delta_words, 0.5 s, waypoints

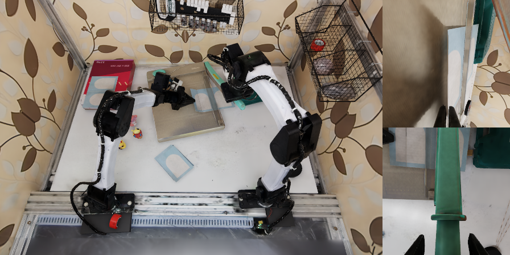R 146 693 524, 0 97 25, 96 -7 25, 44. L -13 856 635, 85 50 17, 49 -87 9, 1. Camera 919, -2 87 50, 100 2 0

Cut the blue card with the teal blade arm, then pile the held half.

R open 1 L right 15 up 1 away 9 ccw 1 close 1
